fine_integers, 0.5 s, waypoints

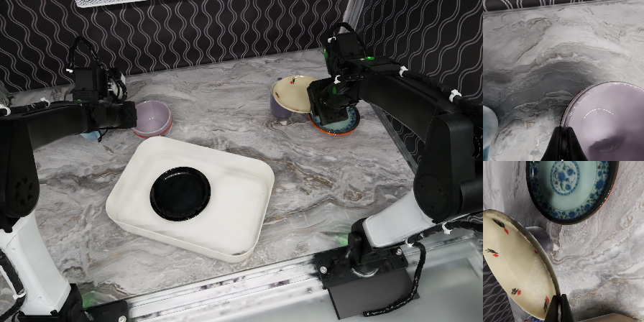R 353 -302 141, 49 4 -87, -87 -6 -49, 3. L 498 170 81, 61 -24 -75, -25 -96 10, 7. Camera -128 1 723, 54 -13 -84, -23 -97 0
35281,-30221,14114,-19929,18592,-4834,329,49766,17037,8081,27678,-2988,10112,748

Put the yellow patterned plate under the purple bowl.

39496,-22879,16524,-20004,16481,-5280,0,49781,17029,8072,27664,-2991,10125,0
